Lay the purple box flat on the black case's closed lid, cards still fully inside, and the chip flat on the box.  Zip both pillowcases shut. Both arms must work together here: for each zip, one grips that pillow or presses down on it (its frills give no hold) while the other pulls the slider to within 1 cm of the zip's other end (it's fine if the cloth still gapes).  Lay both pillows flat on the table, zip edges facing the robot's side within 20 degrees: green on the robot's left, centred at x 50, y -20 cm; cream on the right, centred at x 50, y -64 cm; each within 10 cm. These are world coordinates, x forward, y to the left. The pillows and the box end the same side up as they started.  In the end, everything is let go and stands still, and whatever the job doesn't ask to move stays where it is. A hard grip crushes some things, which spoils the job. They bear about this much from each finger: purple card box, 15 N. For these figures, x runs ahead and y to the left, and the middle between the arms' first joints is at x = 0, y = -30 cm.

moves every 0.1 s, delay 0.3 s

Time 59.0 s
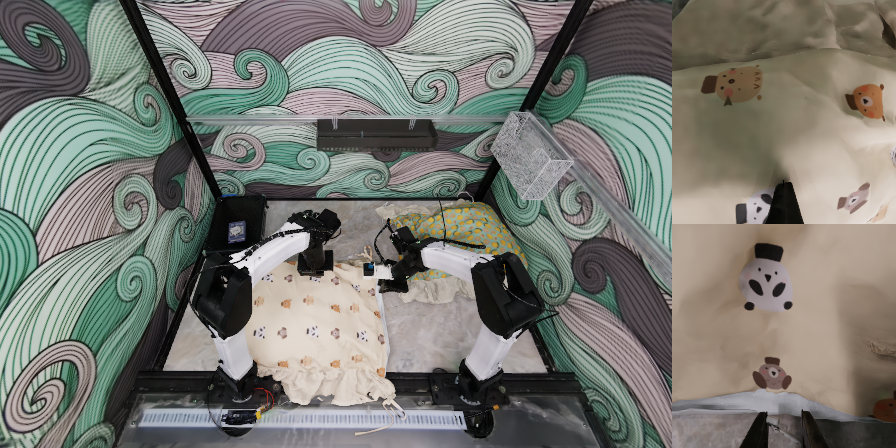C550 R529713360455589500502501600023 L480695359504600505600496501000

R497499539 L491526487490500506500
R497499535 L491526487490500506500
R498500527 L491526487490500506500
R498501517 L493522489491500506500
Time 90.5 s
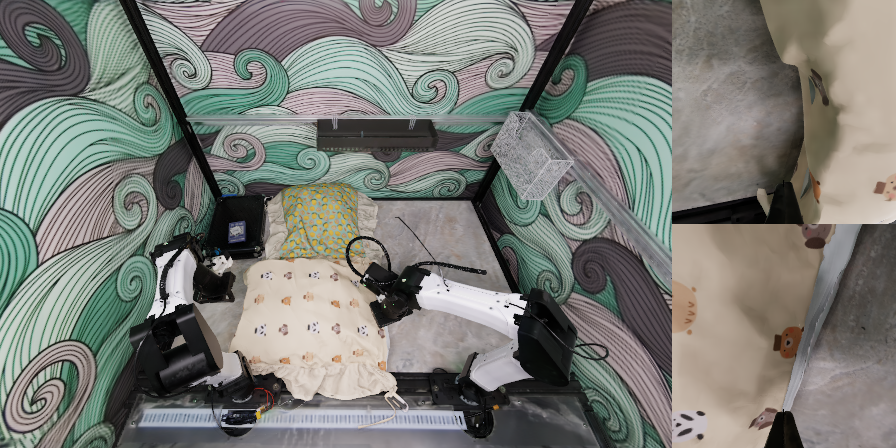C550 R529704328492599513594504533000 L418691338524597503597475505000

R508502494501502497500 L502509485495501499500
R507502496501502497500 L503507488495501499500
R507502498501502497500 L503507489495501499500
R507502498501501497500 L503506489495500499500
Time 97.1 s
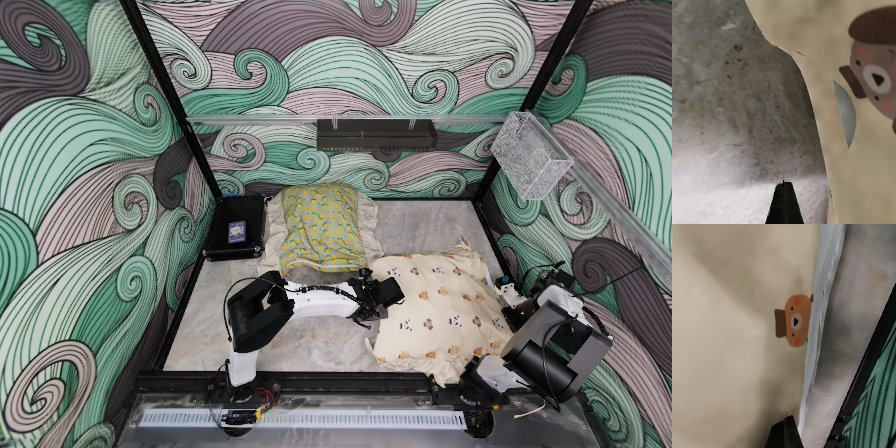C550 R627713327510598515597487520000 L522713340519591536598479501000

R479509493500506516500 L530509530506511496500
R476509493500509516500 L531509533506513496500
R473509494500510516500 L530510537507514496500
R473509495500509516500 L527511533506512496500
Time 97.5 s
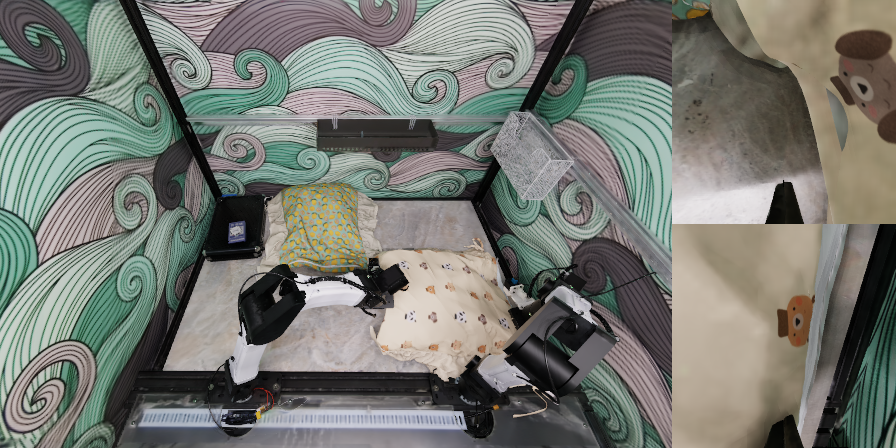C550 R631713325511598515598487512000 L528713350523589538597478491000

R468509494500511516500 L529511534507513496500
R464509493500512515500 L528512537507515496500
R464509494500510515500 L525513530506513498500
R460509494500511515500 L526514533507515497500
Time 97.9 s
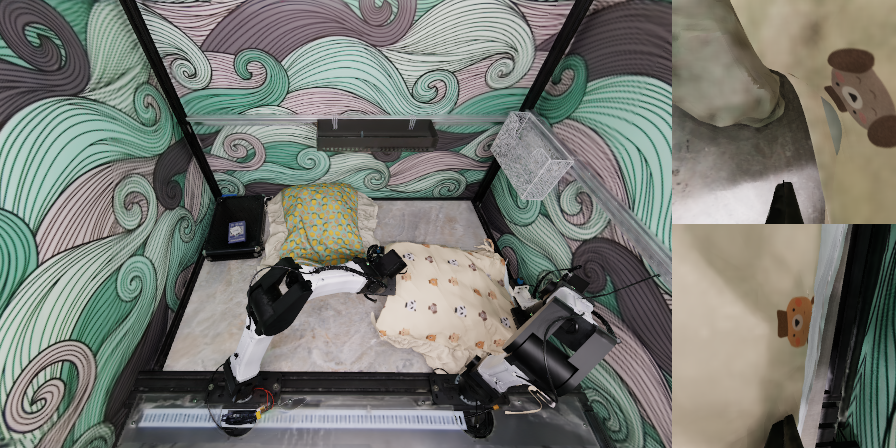C550 R632713325512598515599487502000 L533712360530587538595476481000

R458510494500513516500 L528515534507516497500
R459510495500510516500 L526516527506515498500
R456510494501512516500 L528517529506516497500
R453510493501514517500 L530519528506519498500
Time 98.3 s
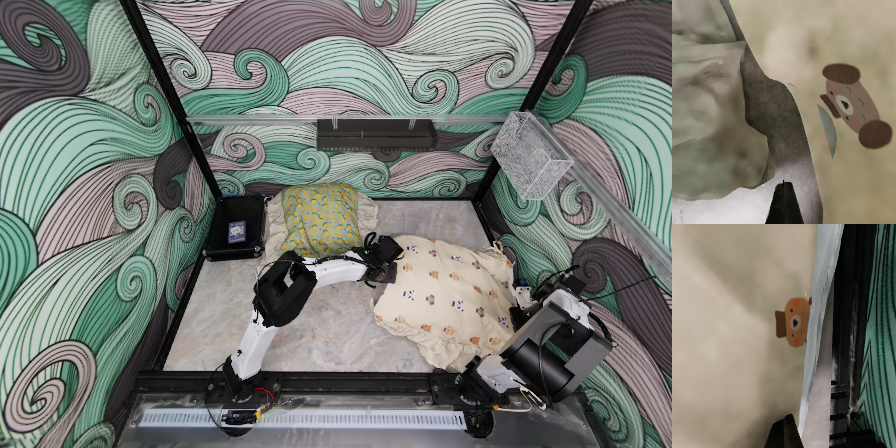C550 R631713324515598514598487488000 L537711371536585539592475469000

R455510493501511517500 L527520521505517499500
R451511492501513517500 L529521521504519499500
R449511490501516517500 L531523519504522499500
R451511490500513517500 L529524513503519500500
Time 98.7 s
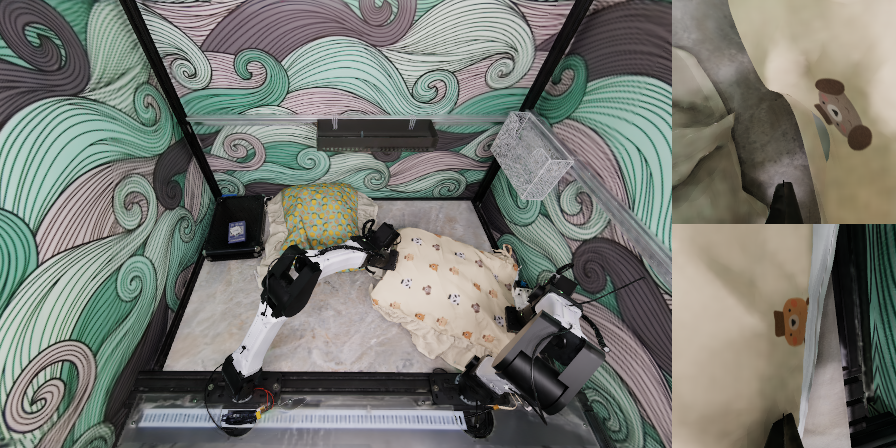C550 R627713322518597514595486474000 L541710384544581539586473458000

R447511487500515518500 L532527511502522499500
R444512483500519518500 L536529508501526500500
R448512484500515517500 L533530502500523501500
R450513483500515518500 L530532493500521501500
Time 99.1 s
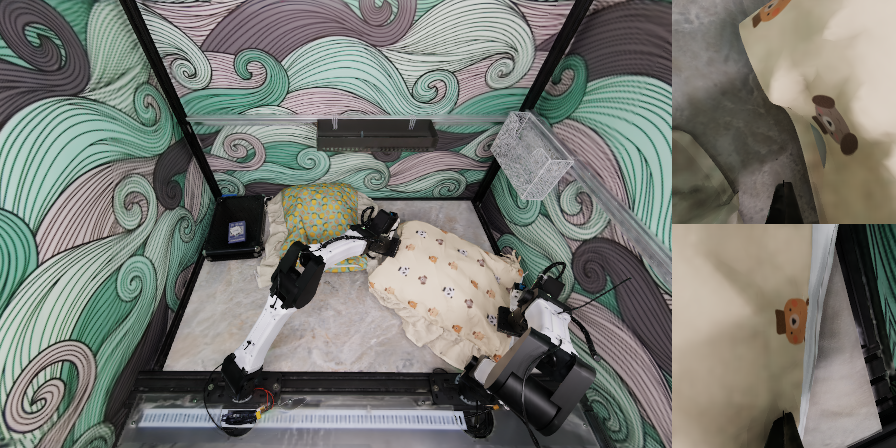C550 R621712321521597514590486459000 L546709395552577538579473445000

R454513482499514518500 L528536483498520502500
R460512486499510517500 L525536481498517502500
R464513488498506517500 L521537478496514503500
R476511485497502517500 L506537484496510504500
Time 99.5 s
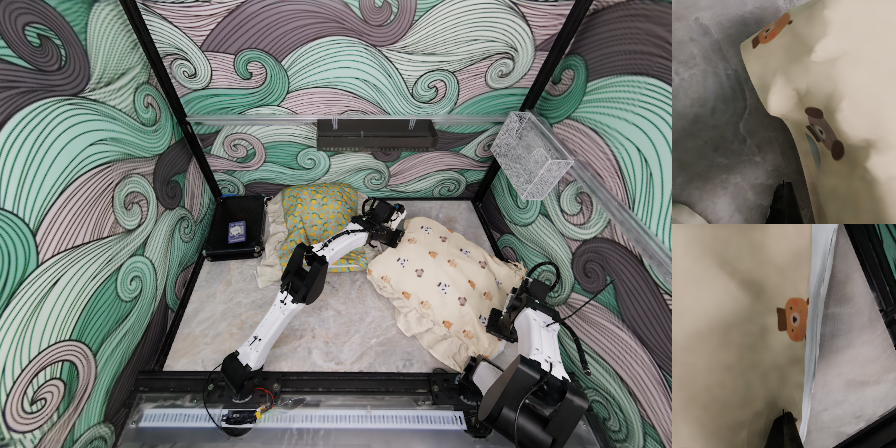C550 R614712318523596515583489445000 L553707404561572533569474432000

R485509483498500516500 L498536493496509504500
R489507481498498515500 L491535499496508504500
R490505487499496512500 L491536500496506504500
R493502495500494507500 L494528499497505504500
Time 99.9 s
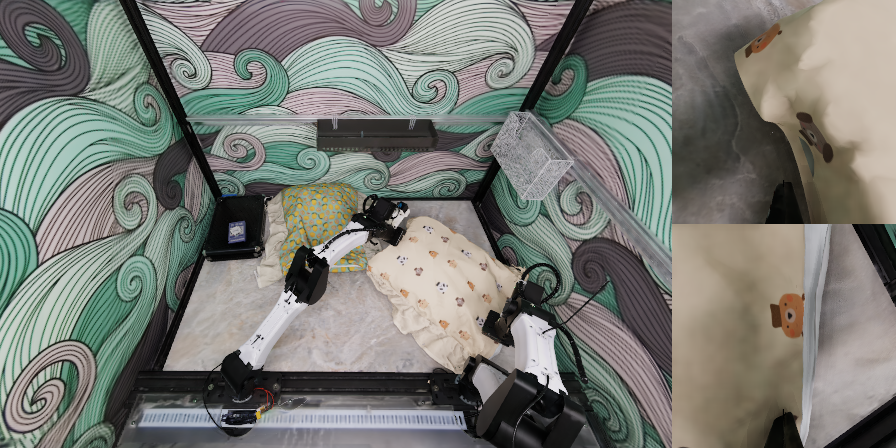C550 R611712315521597514578492438000 L555706405565570530563474427000

R494501500501495505500 L497520498498503503500
R496500501502496504500 L499514498500503503500
R497500502502497503500 L501509499
R498499502502498503500 L502505500501502500500
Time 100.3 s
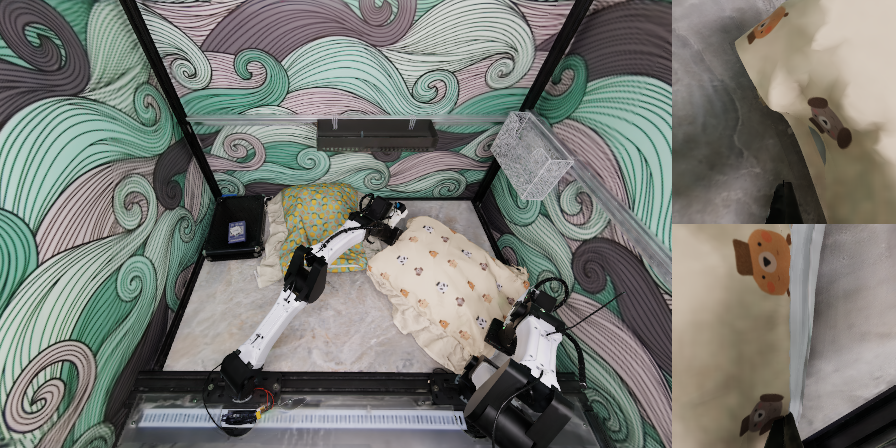C550 R609714309512599510578497438000 L553708406566571526560472425000

R498499503502498503500 L504502500
R498499502502498503500 L505498501502502499500
R498499503502499502500 L505495501503502498500
R499499503502499502500 L506493502503502498500
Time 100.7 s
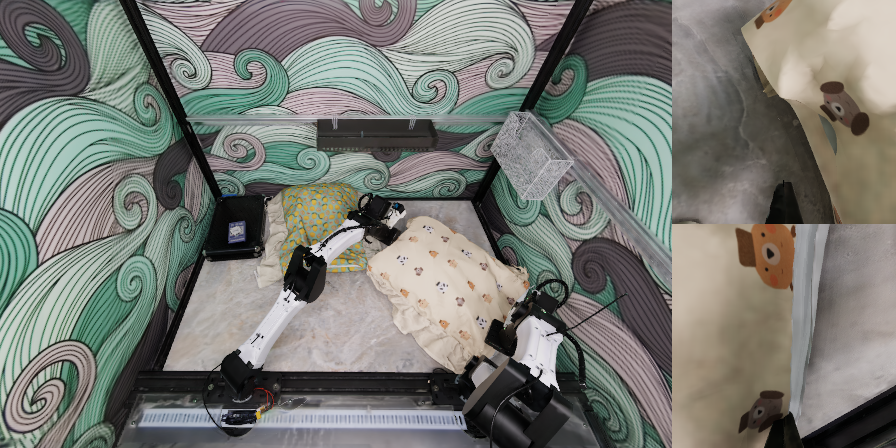C550 R609714309510599510579498439000 L551709405564573524560473425000

R499499504502499502500 L507493502503501497500
R499499503502499502500 L508493502503502497500
R499499503 L508493503504501497500
R499499503 L508493503504501497500
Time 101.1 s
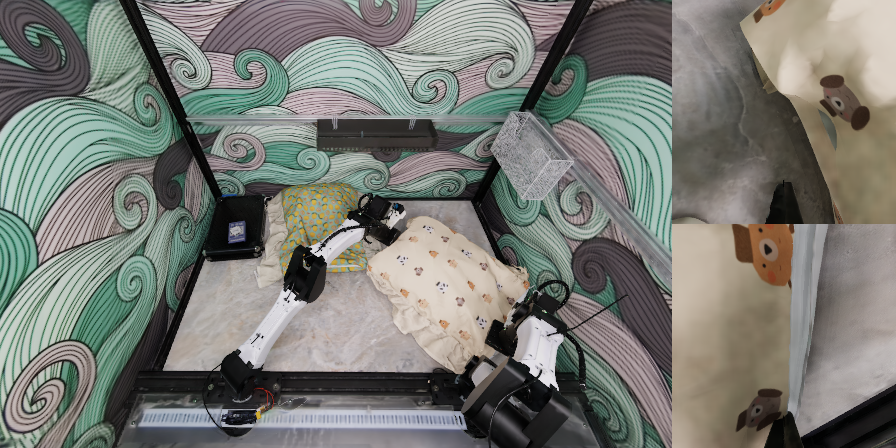C550 R609714309510599510579498439000 L551709405563574524560473424000

R500499502 L509492503504501496500
R501498502 L507492504504501496500
R501498501 L506494504503501497500
R501498501 L504496503502501498500
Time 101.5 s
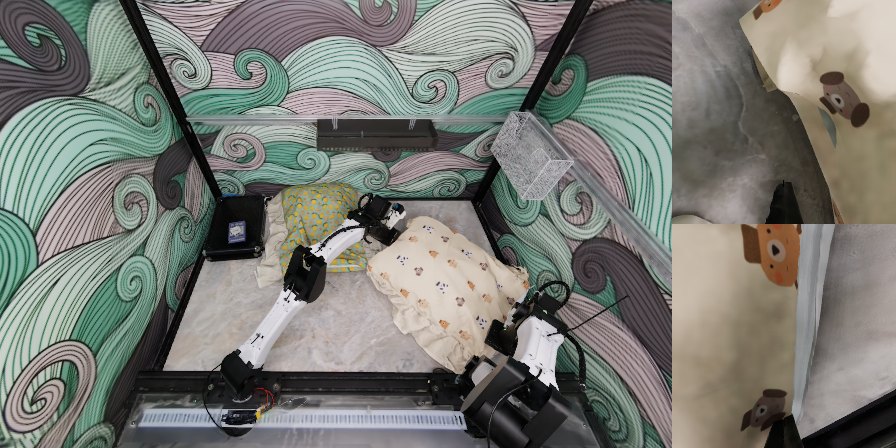C550 R608714309508599511580500439000 L550709405563574523560473424000

R501498501 L503497501
L502498501
L502501500
L501502500
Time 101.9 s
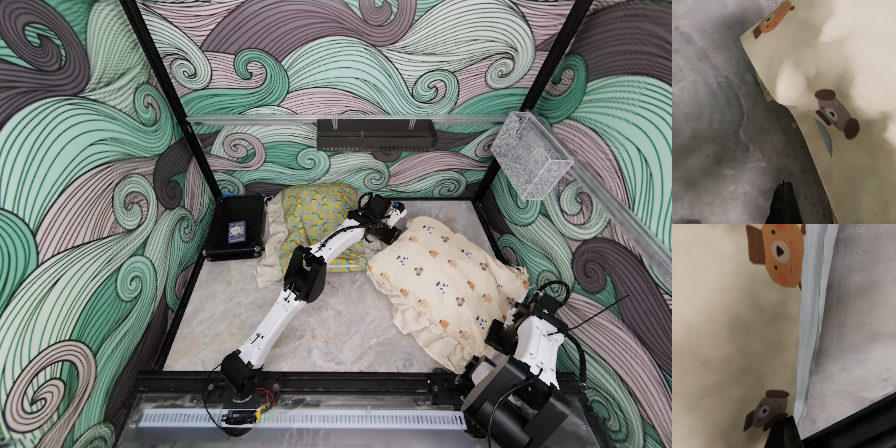C550 R608714309508599511580501440000 L551707406565572525559474424000

L501502499
L500502499
hold
hold
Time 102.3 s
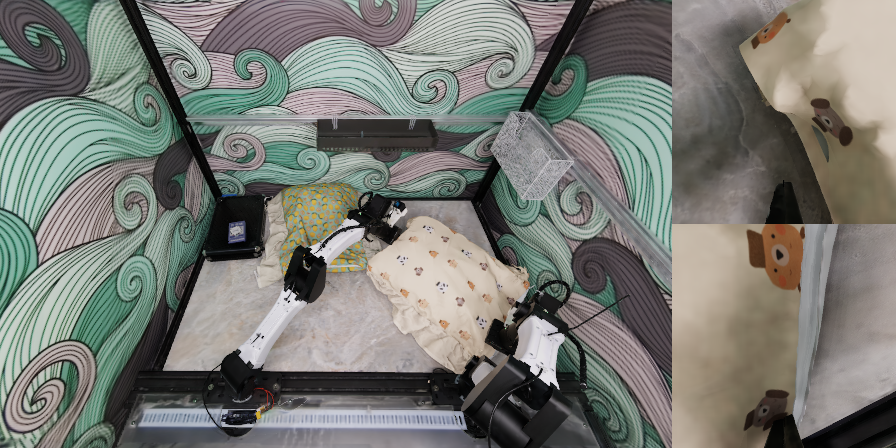C550 R608714309508599512580501440000 L552707406566571526558474423000

R502500501500499500500 L499486500500496499500
R503500501500498500500 L499471500501492498500
R503500502500497500500 L499456500501489497500
R503501502500497500500 L499453500502489497500
R503501503500495500500 L499439497503488496500
R504501505501494500500 L498430494504486495500
R506500506501493500500 L496433481500484499500
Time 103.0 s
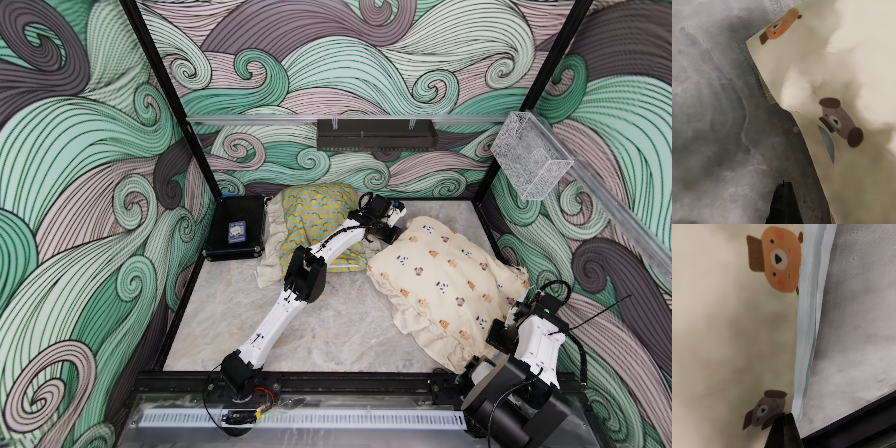C550 R609714309508599512580501441000 L552707406564572527562472426000

R506500507501493499500 L494442469495483503500
R506500507501494499500 L493457466493485505500
R505500506502494499500 L489473460490484508500
R505501506502494500500 L485481458489482510500
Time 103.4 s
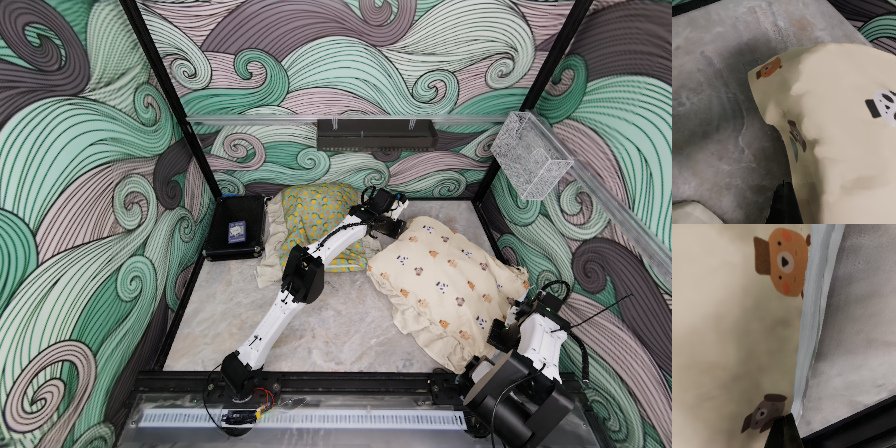C550 R609714310507599511583501444000 L553693404562570534568472433000

R505501506502494500500 L482481460490482510500
R505501507501494500500 L482483457491481510500
R505500507501494499500 L481487455491480511500
R505500507502495499500 L480490460492481510500
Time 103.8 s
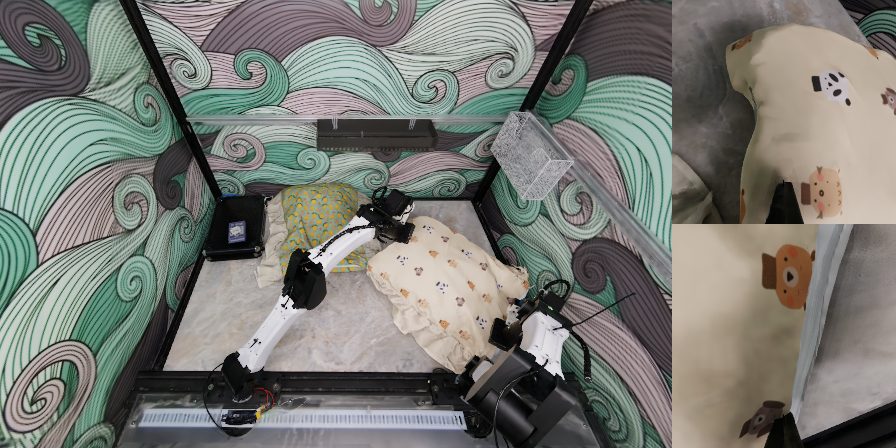C550 R610714311506599511585501448000 L554689391554578533577471443000

R505500506502495499500 L480493460493481511500
R505501506502494500500 L478495459493480512500
R505501506501494500500 L478495461494480512500
R505501506501494500500 L478495459495480512500
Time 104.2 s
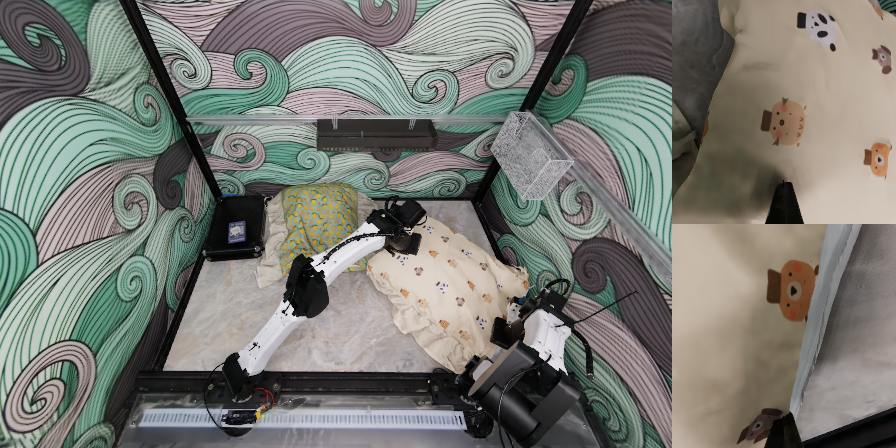C550 R611714312506599512588500452000 L553689378542585531586474456000

R505501507501494500500 L479495459497479511500
R505501506502494500500 L478497462497479512500
R505501506502495500500 L478502463498479513500
R504501506502495500500 L477505467499480513500
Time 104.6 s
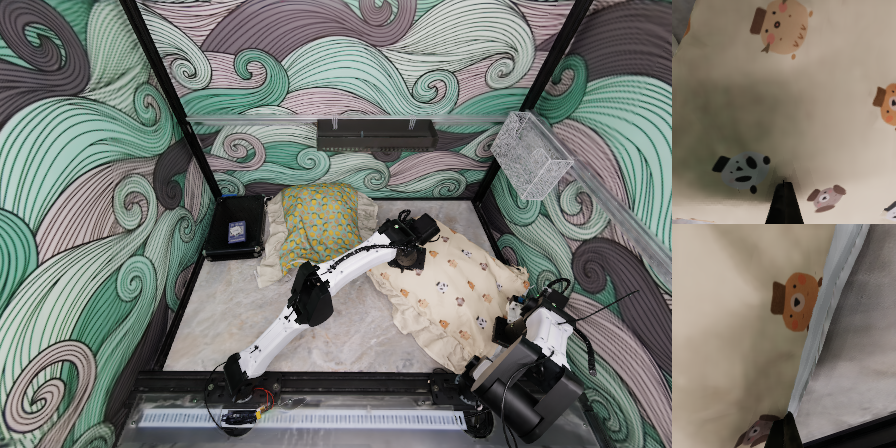C550 R612714312505599512590501456000 L552692365528592529594481470000

R504501506502495500500 L477514472499481514500
R504501506501495500500 L477521477499483515500
R503501505501496500500 L479520484500485513500
R503501505501496500500 L480515488502487511500
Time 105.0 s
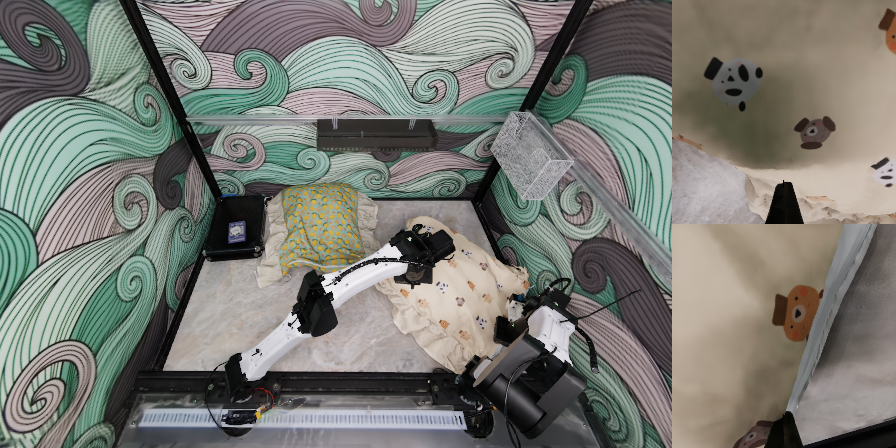C550 R614714313505599512591501460000 L551691352518594529598486485000

R502501504502497500500 L481509491503489509500
R502501504501497500500 L481509493503490509500
R502501504501497500500 L483505494503492508500
R502501504 L485502496503493507500
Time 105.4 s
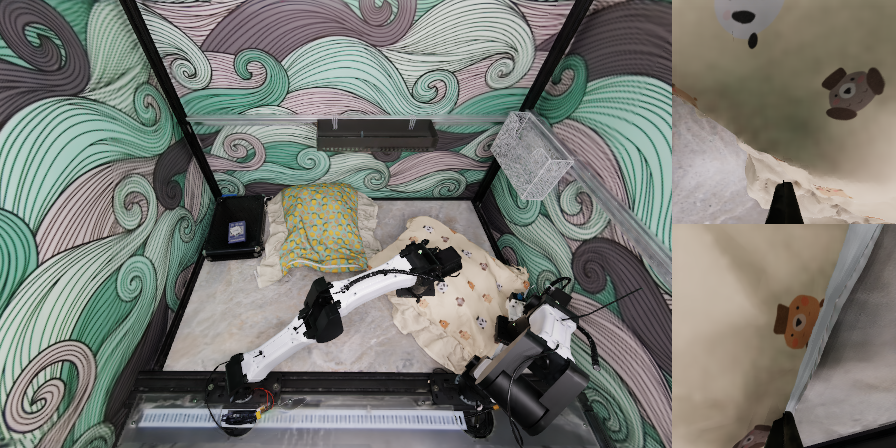C550 R614714314504599512593501462000 L549698346507596528600494496000

R502501504 L485504495503493507500
R502501503 L484506495503493508500
R501500502501498500500 L484506496503495508500
L484505497503496508500
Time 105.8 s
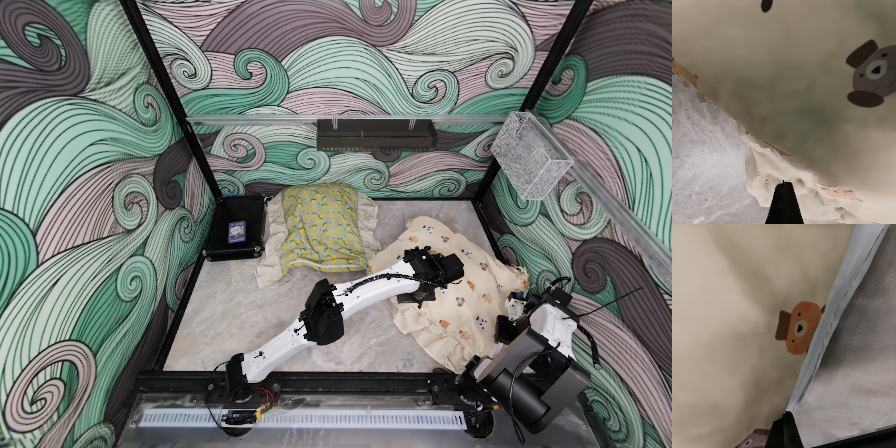C550 R615714314504599513593501464000 L548700344504596529600495501000

L483505499503497508500
L485501501503497507500
L486499502503497506500
L487496502504497505500
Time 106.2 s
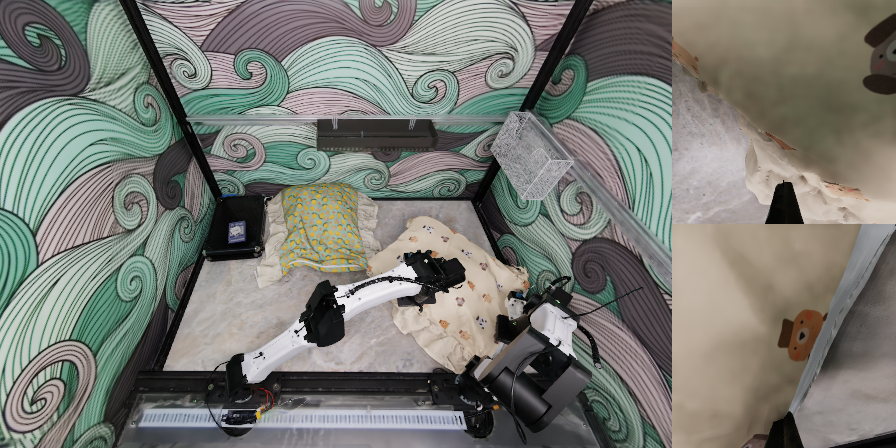C550 R615714315504599513594501466000 L548701342502596528600497504000

L488496501503498505500
L490497500502499504500
L494495499
L497495500
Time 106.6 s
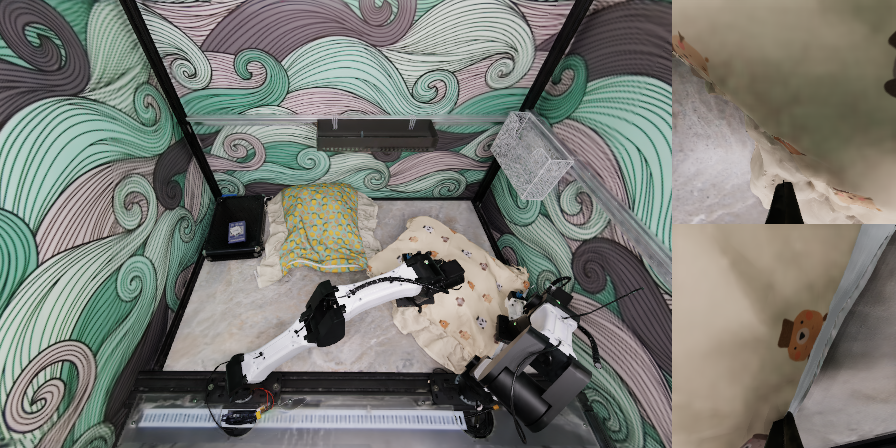C550 R615714315504599514594501466000 L546702343499595530600499505000

L499494500
L500494500
L501495500
L502495500
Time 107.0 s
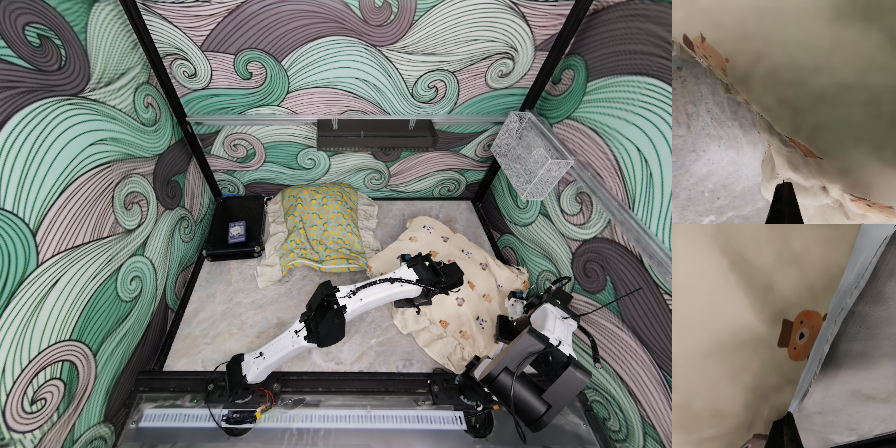C550 R615714315504599514594501466000 L544703343495595531600503506000

L502495500
L502497500
L502499500
L502499500
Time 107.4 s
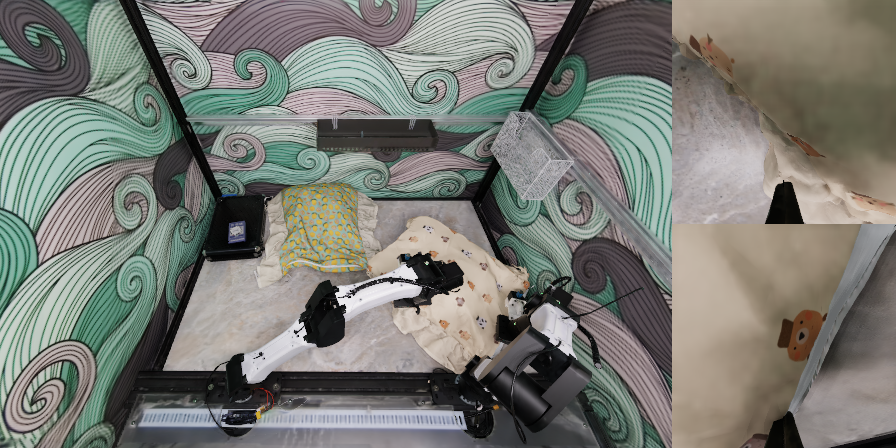C550 R615714315504599514594501466000 L544702343495595531600503506000

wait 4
L502513501
R500500501 L502527501
R499500501 L502539502
L506544503
R495503504 L512534508
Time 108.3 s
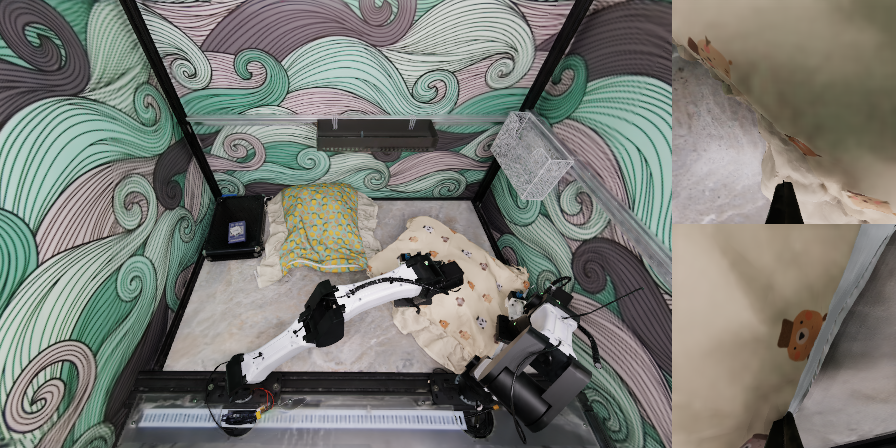C550 R615714315504599514594501466000 L544703343496595532600503506000

R492506507 L514523511
R489506509 L514516513
R489506508 L512519512
R488507495499508500500 L511524517503506504500
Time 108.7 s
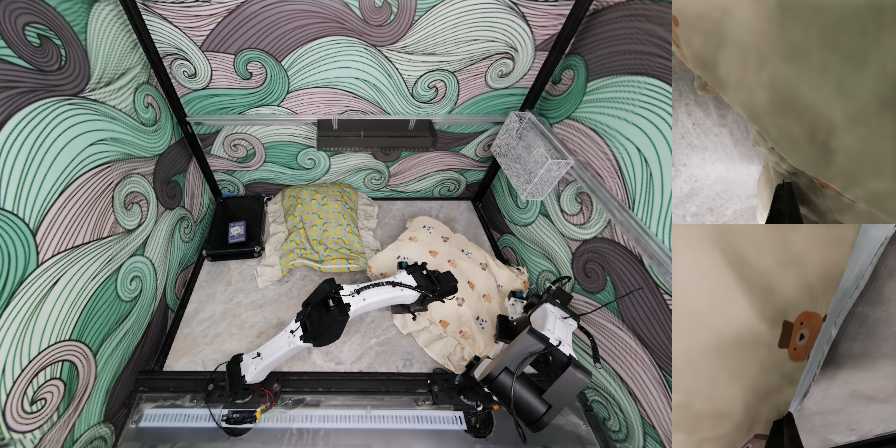C550 R615714316504599514594501467000 L544712343496595532600502506000

R486507481499515501500 L512525523508512505500
R482507478498519501500 L510524527510516505500
R479506482497520502500 L510523531511518503500
R478508486496520503500 L509522534511519502500
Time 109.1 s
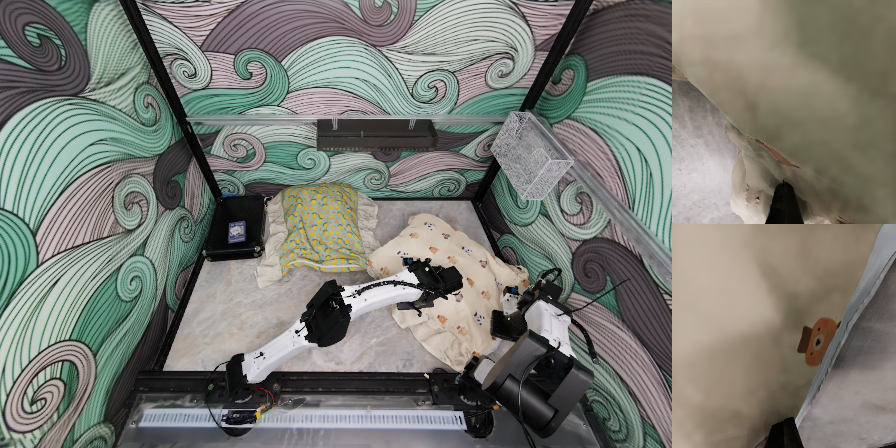C550 R613714318506599516594500465000 L549710346500594534600499503000

R479508488496520503500 L509513536511519499500
R477508495496522502500 L512498545514520495500
R474507503496524502500 L512494551516521493500
R480507504496520502500 L512495544514516494500
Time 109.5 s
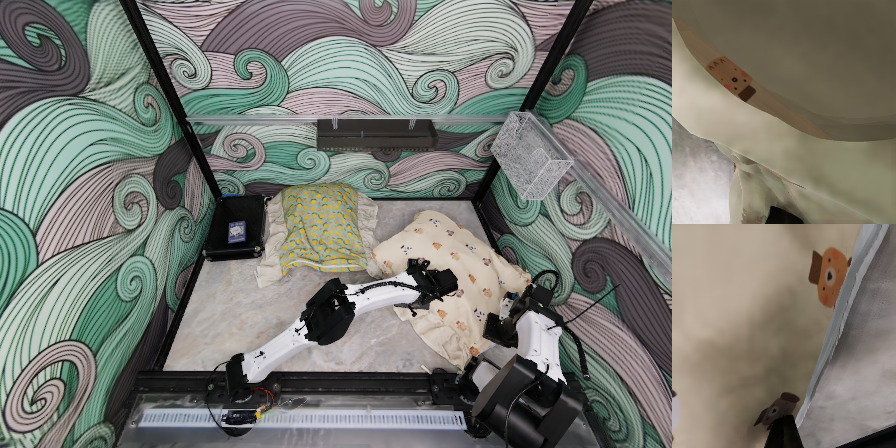C550 R607714316508598517587501450000 L550718351501592540599504487000

R483507508497521501500 L513495545513515493500
R485506513497521500500 L514494547513515493500
R489504514498517499500 L511496539510513494500
R491500522501518498500 L510495542509513494500
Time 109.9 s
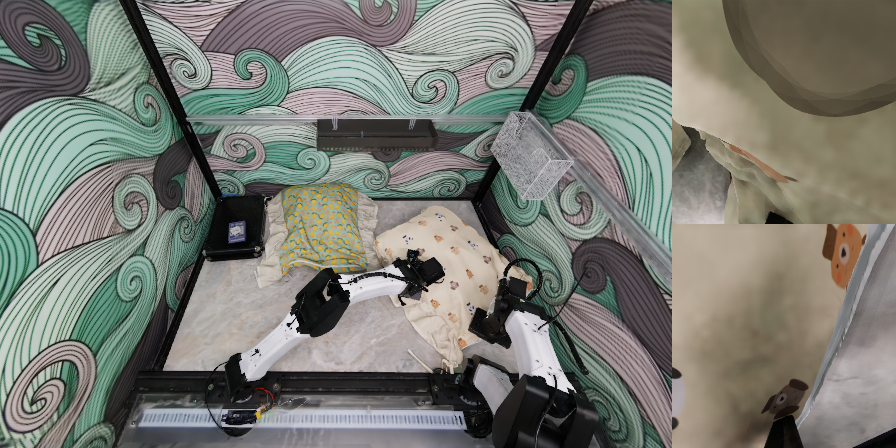C550 R599714318508599515579503439000 L550718363511587547596503471000

R490499528503518497500 L510495544507513494500
R492498527503514496500 L510497536506512495500
R491499530503515496500 L509500539506512495500
R491499533504516496500 L511504542506514495500
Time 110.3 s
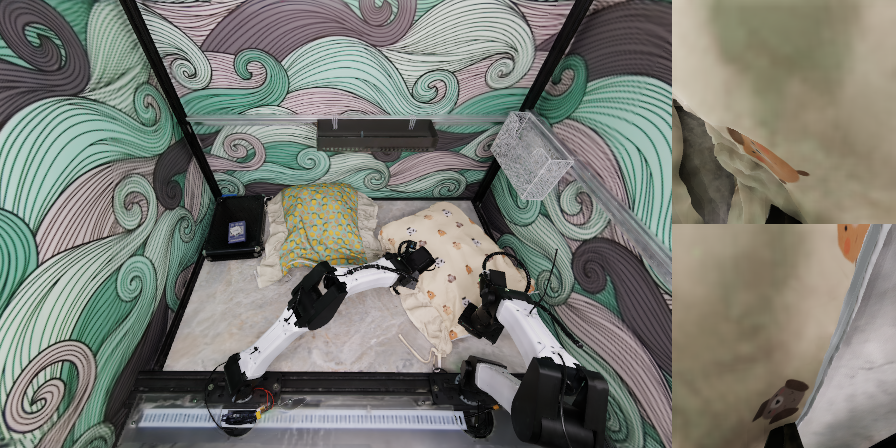C550 R593716321507599508570501429000 L551717375520583553592503461000

R492499530504513496500 L512507535504513495500
R490499532505514496500 L513512539504514495500
R488499533504515496500 L511518540504515496500
R489500528504513496500 L512520533503514497500
